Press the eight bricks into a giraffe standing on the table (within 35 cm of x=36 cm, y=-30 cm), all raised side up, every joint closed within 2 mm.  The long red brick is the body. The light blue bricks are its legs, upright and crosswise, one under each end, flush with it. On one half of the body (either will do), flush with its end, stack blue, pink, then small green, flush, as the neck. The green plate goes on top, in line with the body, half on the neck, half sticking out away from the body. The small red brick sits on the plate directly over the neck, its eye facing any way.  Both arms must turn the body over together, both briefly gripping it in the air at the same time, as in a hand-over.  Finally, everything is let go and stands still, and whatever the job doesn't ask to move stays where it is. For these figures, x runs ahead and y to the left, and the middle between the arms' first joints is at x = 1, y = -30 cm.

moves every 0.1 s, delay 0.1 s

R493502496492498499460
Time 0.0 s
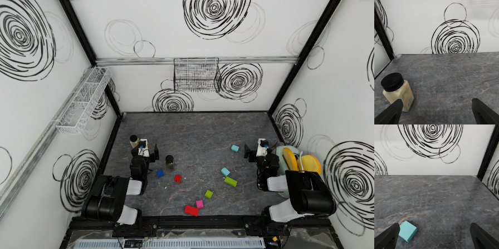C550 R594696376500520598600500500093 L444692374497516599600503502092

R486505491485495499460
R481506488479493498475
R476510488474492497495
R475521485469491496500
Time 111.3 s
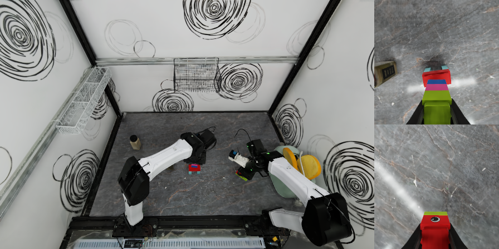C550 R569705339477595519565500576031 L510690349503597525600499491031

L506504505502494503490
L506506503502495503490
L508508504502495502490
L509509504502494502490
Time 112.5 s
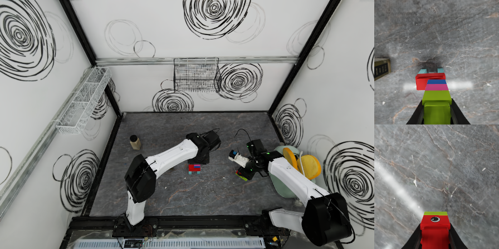C550 R569705339477595519565500576031 L513692349500597526600500499031

L501501502
hold
L500499502
hold
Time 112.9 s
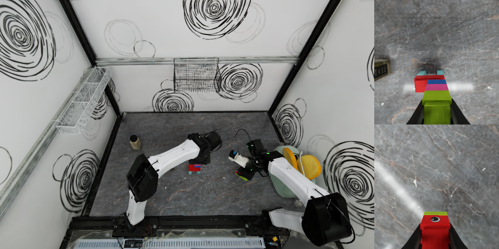C550 R569705339477595519565500576031 L514693350498596527600501500031

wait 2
L500501499
L501502498500499500490
L500504497
L500505497500498499490
L499508496
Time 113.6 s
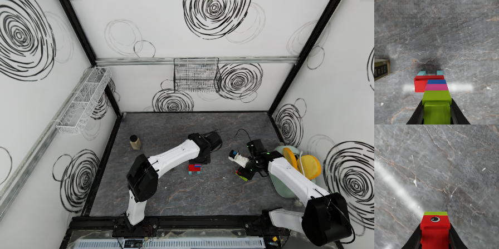C550 R569705339477595519565500576031 L514693350498596527600501501031

L498511495
L497509496
L498505497
L499502498
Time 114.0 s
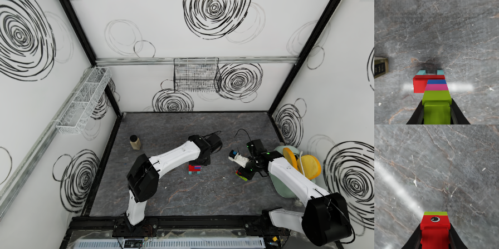C550 R569705339477595519565500576031 L514695349498596527600502502031

L498501498
L498502498
L498500498
L499498499
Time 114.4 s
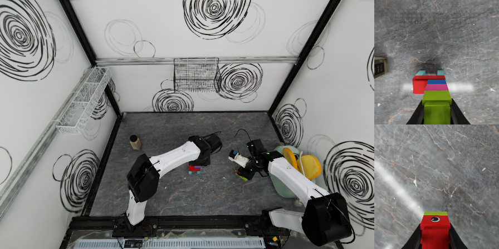C550 R569705339477595519565500576031 L514696349498596526600502502031

L499497499
L499497499
L499497499
L499497499
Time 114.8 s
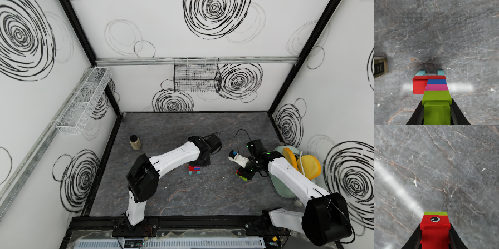C550 R569705339477595519565500576031 L514696349498596527600502503031

L500497499
L500497499
hold
hold
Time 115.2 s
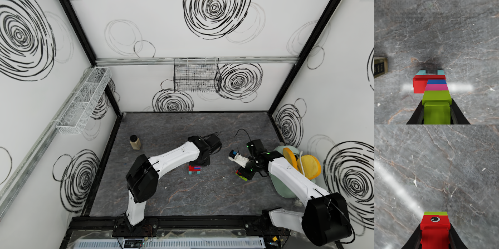C550 R569705339477595519565500576031 L514696349498596527600501503031

hold
hold
L501499500501500500490
L502499500
L502499500
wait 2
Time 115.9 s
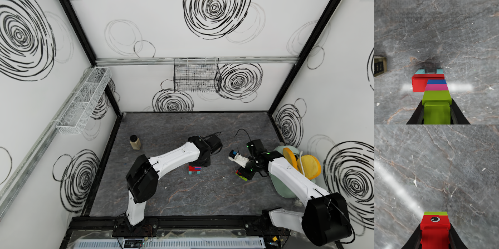C550 R569705339477595519565500576031 L514696348499596527600501502031

L500499502
hold
hold
hold
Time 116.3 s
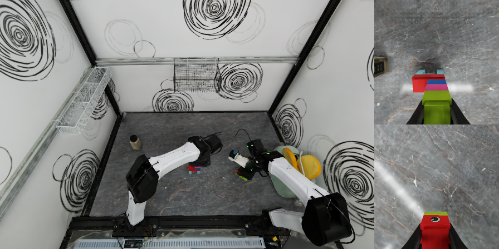C550 R569705339477595519565500576031 L514695348498596528600501503031

L500500502501500499490
L499499503
L499500502
hold
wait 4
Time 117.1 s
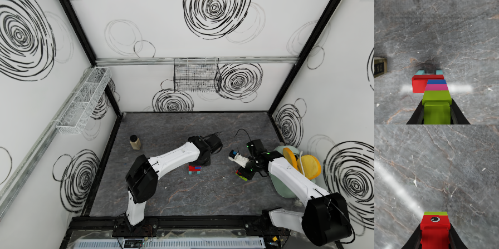C550 R569705339477595519565500576031 L514695349499596528600500503031

hold
hold
hold
hold
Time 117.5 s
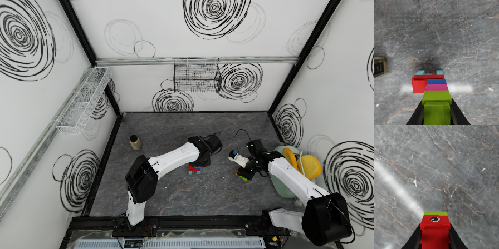C550 R569705339477595519565500576031 L514695349499596528600500503031

hold
L500503500499500501490
L500507500
L500509500498500502490
L500510500498500503490
L500513498497500503490
L499516497496500504490
L496526492492500506490
L494536487489501508490
L491543483486501509490
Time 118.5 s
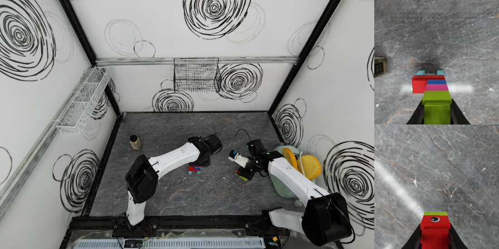C550 R569705339477595519565500576031 L514696349499596528600501503031

L490549479484501511490
L490548479484501510490
L490544480484500510490
L489543480484500510490
